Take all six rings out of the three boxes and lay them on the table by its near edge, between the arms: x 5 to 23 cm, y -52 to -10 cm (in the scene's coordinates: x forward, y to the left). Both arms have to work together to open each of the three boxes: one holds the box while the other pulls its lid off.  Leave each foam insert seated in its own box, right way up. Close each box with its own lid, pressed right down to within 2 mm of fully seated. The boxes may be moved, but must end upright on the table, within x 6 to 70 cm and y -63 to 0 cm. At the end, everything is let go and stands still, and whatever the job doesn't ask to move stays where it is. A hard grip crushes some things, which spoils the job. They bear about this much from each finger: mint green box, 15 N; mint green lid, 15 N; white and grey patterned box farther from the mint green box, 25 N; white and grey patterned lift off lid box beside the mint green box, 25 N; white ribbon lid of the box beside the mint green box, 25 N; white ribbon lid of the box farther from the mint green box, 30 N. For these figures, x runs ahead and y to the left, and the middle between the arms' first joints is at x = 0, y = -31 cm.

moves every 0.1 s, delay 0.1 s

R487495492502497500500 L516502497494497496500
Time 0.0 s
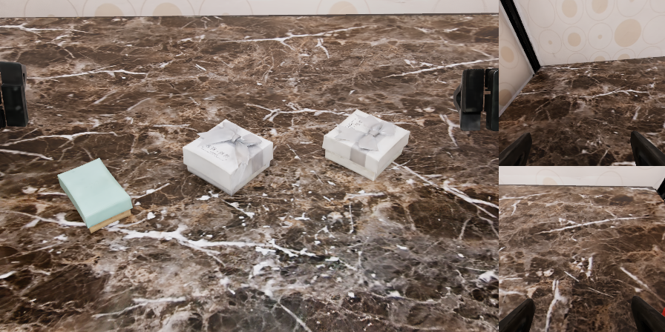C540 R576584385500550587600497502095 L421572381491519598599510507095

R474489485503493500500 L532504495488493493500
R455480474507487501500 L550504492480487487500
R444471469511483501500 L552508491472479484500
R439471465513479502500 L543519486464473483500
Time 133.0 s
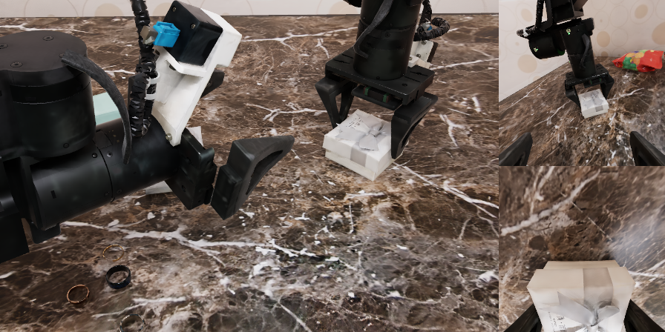C540 R535593372500600498575499434075 L501563346576510564561520424094

R493468495504480507500
R488460493506471510500
R484461491507465513500
R483467487507461513500
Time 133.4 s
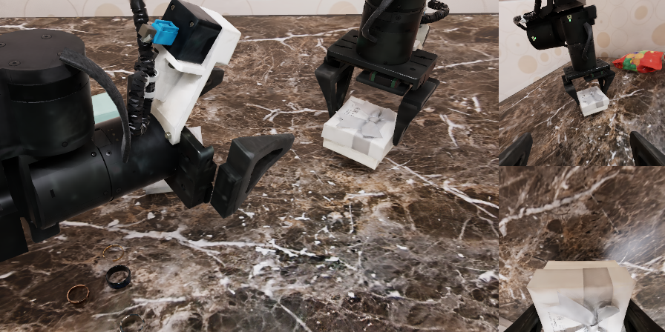C540 R533586371494600501585506448075 L501562346576510564562520424094

R482475484506459513500
R482480482506458513500
R480481482506457514500
R479480482507457514500
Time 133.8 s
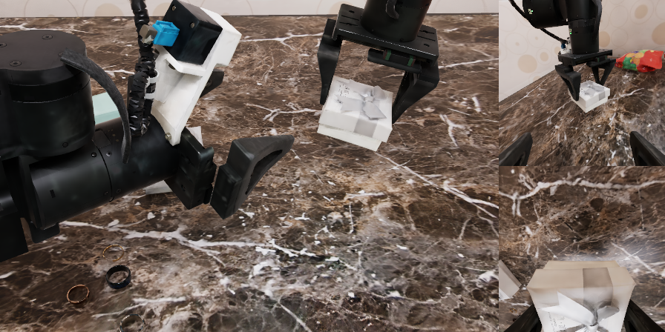C540 R528578368479598501597521487075 L501563346576511564561520424094

R477479482507457515500
R477479480507457515500
R476478478507457516500
R475476478507457516500
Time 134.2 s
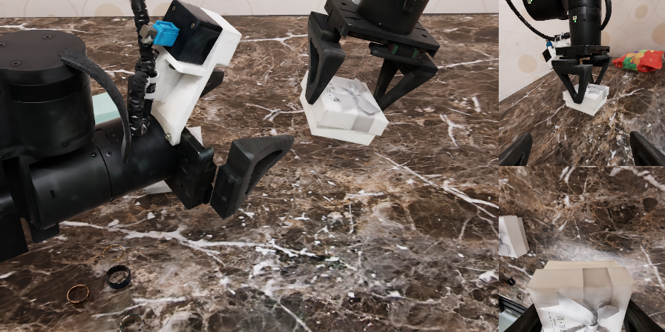C540 R524574364469595497593531520075 L501563346576511564561520424094

R473472479508459517500
R471469480508462517500
R478475485506473513500
R485482489504483509500
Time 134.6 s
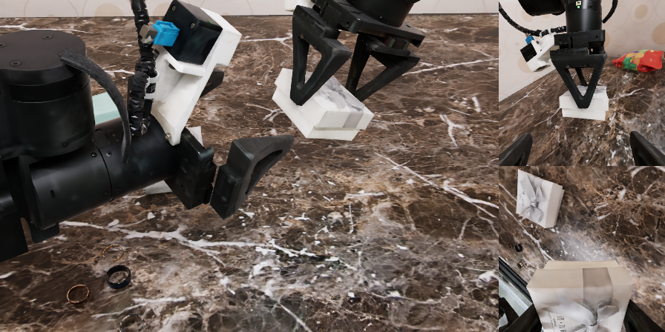C540 R517570360460591489575540553075 L501563346576511564561520424094

R492488492502490506500
R494489495501494505500
R494490496501496504500
R494490497501497504500
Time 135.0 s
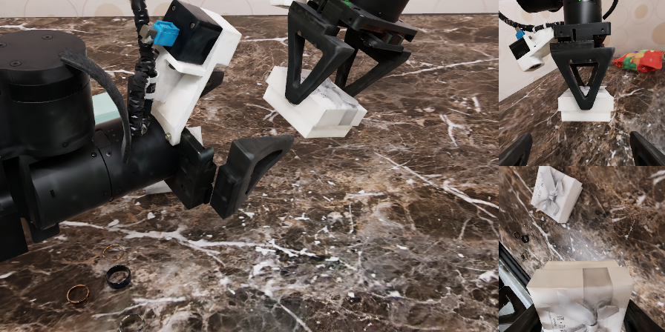C540 R516568358458590486568541560075 L501563346576511564561520424094

R495491498501498504500
R496492498501498503500
R498494499
R499496500
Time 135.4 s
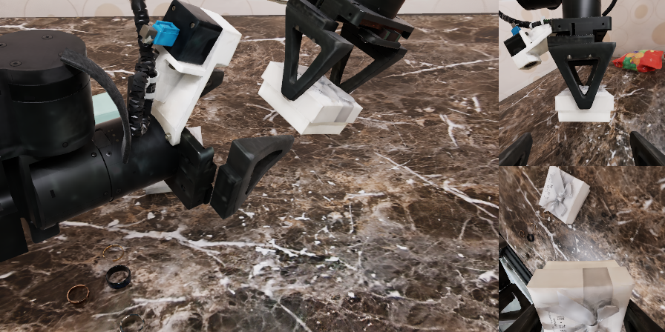C540 R514567357456588485566543562075 L501563346576511564561520424094

R500498500
hold
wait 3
L508502505500500501495
L516506510501501502495
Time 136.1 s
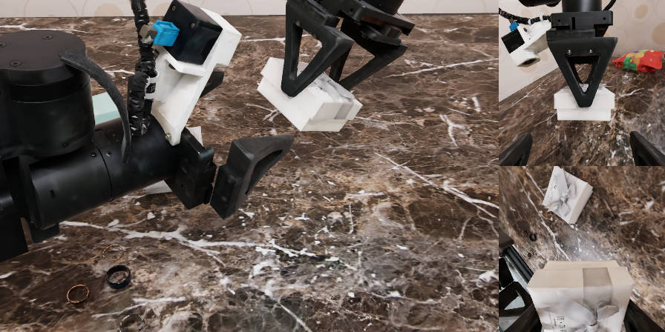C540 R514566357455588485565543562075 L501563346576511564561520424093

L524512519501500502495
L527516524501500501495
L526513525502501499495
L525508523503501497500
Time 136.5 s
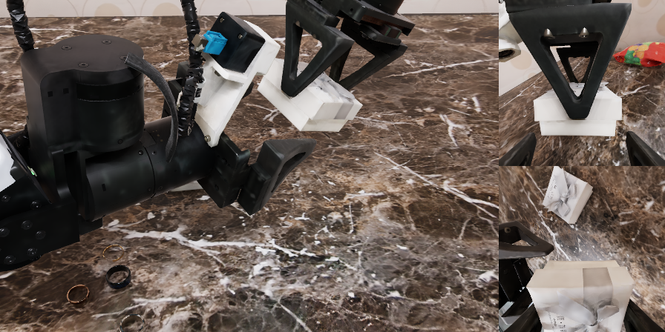C540 R514566357455588485565543562075 L508569351576515564560521423086

L518502519503501497500
L513500513503500497500
L506497507502500498500
L502498504
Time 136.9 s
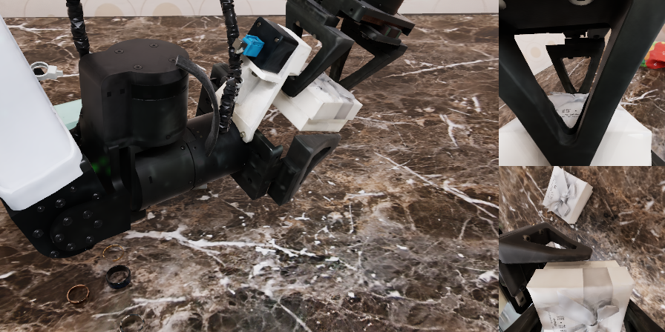C540 R514566357455588485565543562075 L514571357576514563560521423084

L500499503
L500499502
L500499502
L500499502
L500499502
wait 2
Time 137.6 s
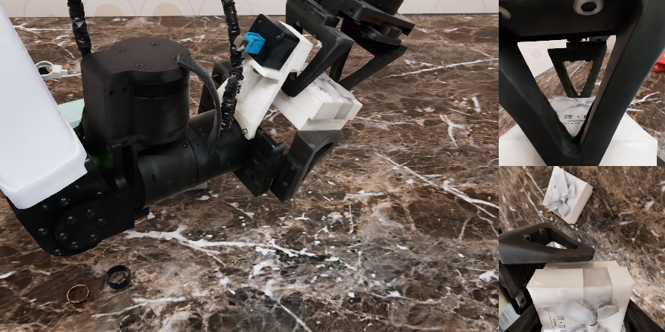C540 R514566357455588485565543562075 L514571357576512564560521423084

L500501500501500500495
L500501500500500500495
L500501500500500500492
L500500500500500500492
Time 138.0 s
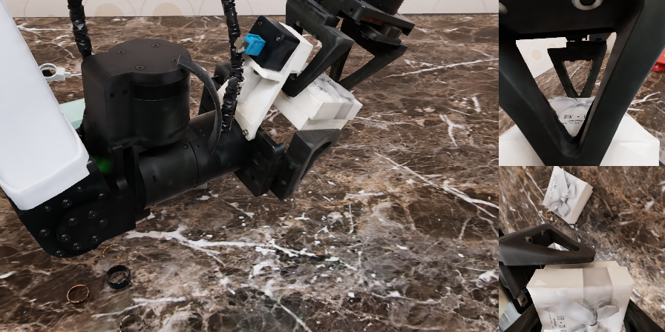C540 R514566357455588485565543562075 L515571357576512564560522423079

L500500500500500500492
L500500500500500500492
L500500500500500500494
hold
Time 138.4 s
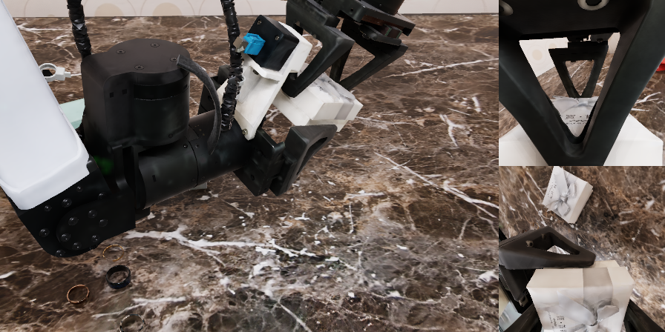C540 R514566357455588485565543562075 L514571358576512564561522423069

hold
hold
L500500500500500500506
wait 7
R501497501
R503494501
R506489502
R508485503
R509481502
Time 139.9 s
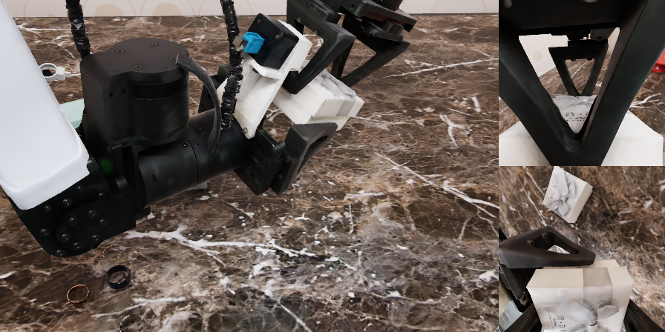C540 R515564357456589486566543562075 L514570358576511564561522424069

R511479502 L500502499
R509485500 L500503498
R506492498 L501503498
R505498494
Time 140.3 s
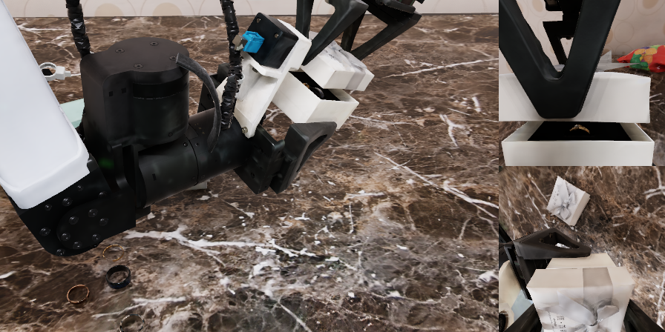C540 R517558360455588488565542563075 L514571358576511564561522424069

R504501494497499500500
R503500495
R503500495
R502500496
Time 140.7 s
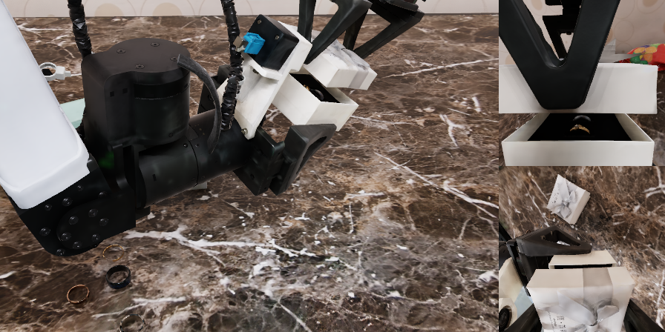C540 R517558359455589487565542563075 L514571358576512564561522424069

R501500496
R500501497
R500501498
hold
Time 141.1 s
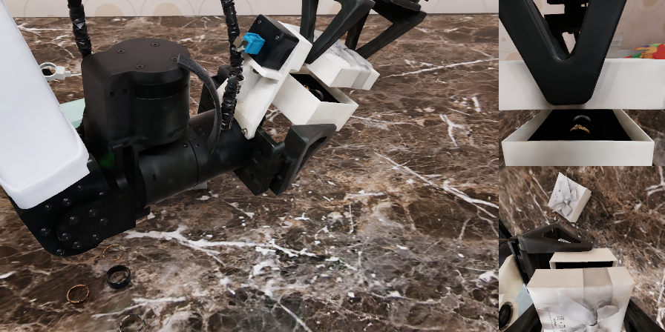C540 R518558359455588486565543563075 L514571358576512564561522424069

R500502499
R500502499
R500502499
R500502499
hold
